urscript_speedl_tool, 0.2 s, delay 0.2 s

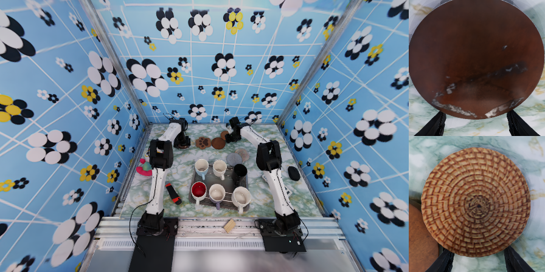R 200 784 601, -11 94 33, 95 0 32, 57. L -162 779 533, 1 100 -1, 99 -1 12, 73. Camera 798, 0 77 64, 100 1 0

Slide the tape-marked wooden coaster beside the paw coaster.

speedl(in_tool([-0.001, -0.001, -0.001, 0.00, 0.00, 0.00]), a=5) # right
rq_move(101) # right
speedl(in_tool([0.000, 0.000, -0.003, 0.00, 0.00, 0.00]), a=5) # left
rq_move(57) # left
